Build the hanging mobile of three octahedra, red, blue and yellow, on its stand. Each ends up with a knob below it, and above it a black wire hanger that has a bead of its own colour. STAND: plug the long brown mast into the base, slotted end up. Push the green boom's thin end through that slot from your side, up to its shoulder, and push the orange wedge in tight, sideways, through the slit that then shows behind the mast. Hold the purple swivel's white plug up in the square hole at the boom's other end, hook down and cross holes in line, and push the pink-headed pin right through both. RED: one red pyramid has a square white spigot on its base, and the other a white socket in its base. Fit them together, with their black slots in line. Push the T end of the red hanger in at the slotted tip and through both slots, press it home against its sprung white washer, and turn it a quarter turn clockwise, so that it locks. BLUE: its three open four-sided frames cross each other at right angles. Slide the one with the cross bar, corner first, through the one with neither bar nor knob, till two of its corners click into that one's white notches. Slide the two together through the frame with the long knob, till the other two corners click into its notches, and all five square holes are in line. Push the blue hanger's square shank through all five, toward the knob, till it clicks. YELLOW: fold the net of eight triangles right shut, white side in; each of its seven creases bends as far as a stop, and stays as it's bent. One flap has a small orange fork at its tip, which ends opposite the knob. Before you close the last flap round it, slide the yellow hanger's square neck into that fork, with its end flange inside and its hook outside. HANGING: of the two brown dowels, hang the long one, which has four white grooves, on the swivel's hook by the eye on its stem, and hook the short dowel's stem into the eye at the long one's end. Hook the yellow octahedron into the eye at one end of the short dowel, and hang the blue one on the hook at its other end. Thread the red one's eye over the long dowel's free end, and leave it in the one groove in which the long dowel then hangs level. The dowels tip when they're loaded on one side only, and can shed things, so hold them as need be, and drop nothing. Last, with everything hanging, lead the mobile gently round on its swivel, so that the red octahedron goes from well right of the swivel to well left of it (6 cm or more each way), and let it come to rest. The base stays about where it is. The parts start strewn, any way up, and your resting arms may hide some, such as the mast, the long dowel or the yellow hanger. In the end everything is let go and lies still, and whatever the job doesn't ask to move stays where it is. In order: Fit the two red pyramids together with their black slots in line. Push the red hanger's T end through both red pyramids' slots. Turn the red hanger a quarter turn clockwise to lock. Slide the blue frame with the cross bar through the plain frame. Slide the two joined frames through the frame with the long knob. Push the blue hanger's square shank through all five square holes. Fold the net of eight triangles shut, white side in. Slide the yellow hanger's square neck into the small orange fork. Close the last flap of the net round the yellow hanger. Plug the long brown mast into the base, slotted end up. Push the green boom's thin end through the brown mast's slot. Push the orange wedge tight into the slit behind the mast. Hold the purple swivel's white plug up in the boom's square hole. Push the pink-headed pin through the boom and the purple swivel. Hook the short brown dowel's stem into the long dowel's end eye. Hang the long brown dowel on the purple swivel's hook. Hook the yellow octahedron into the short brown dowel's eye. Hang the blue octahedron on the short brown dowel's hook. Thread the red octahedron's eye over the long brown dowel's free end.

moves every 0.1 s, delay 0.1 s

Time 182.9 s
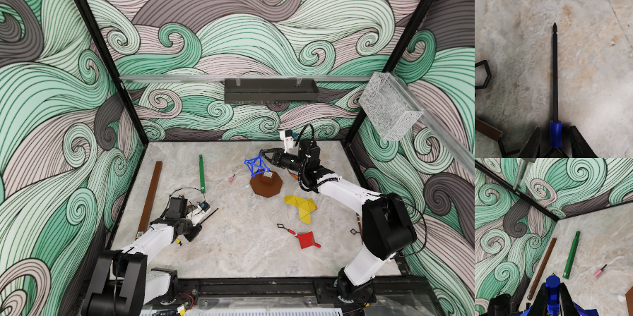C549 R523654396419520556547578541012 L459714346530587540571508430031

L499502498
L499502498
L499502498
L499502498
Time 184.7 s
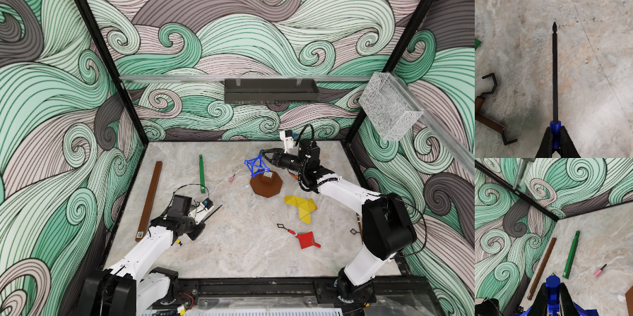C549 R523654395419520556547578540012 L465705344533585542571507430010

L536476516513491482491
L535476516513492483491
L539470520515492481491
L542466523517490479491
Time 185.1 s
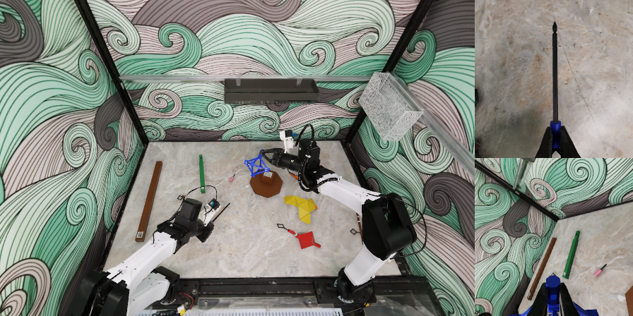C549 R523654395419520556547578540012 L474703344539579548575503434010

L537469521515492481491
L540467520516491480491
L540466522516490479491
L537467519515491480491
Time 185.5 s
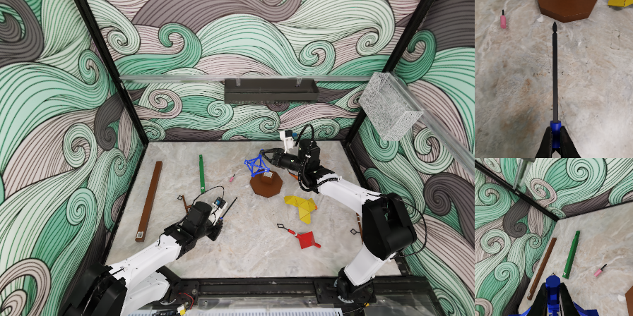C549 R523654395419520556547578540012 L484700346545569556579499439010

L535465519515492480491
L530464520515491480491
L530465518514493481491
L527467516513494483491
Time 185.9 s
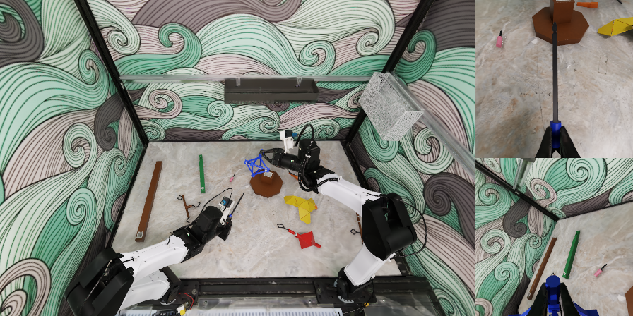C549 R523654395419520556547578540012 L493698348548560564582495443010

L523468515512495484491
L518470513511496486491
L516471511510497487491
L516472510509497488491
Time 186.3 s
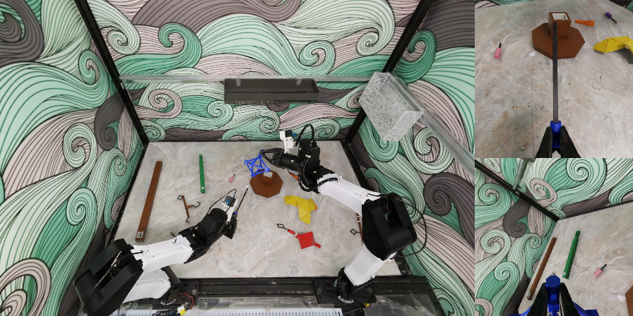C549 R523654395419520556547578540012 L498695350549553569584492446010

L517474508509498489491
L518475508508498489491
L518473509509498488491
L516473509508498488491
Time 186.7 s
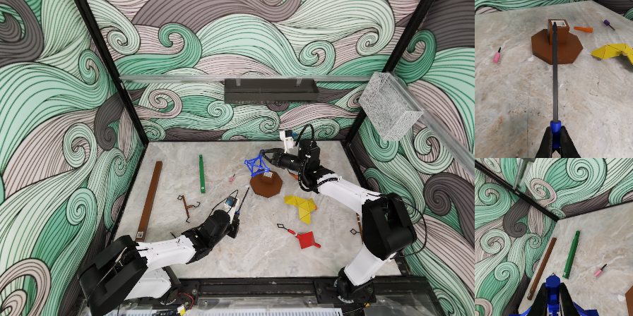C549 R523654395419520556547578540012 L500695350549550571585491448010

L513472509508499489491
L511473508507500490491
L511474507507500491491
L510475506506500491491
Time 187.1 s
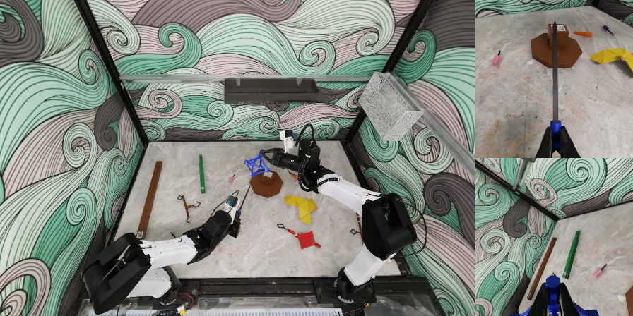C549 R523654395419520556547578541012 L501694351550548572585490449010

L510475506506500491491
L510477506506500492491
L509480505505501494491
L507484504504501495491
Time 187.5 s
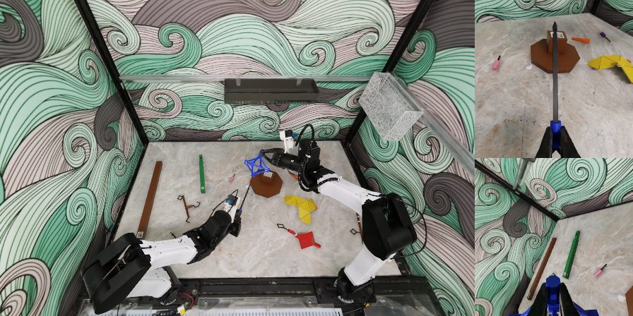C549 R523654395419520556547578541012 L502692351551544574585487449010

L504489503503500497491
L502495501
L501498500
hold
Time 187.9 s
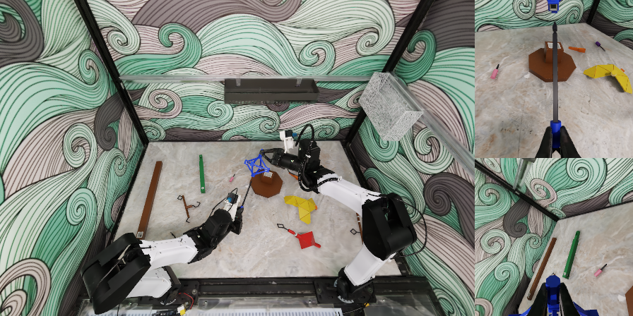C549 R523654395419520556547578541012 L504688352553540575584486448010

hold
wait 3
L499500502499502499491
L499499505499503498491
L500497506499504496491
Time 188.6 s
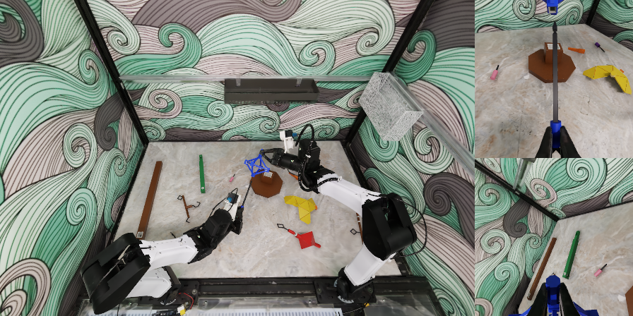C549 R523654395419520556547578541012 L504688353553539575584486448010

L502496507499505496491
L504495506500505497491
L505497504500505499491
L504500501500504500491
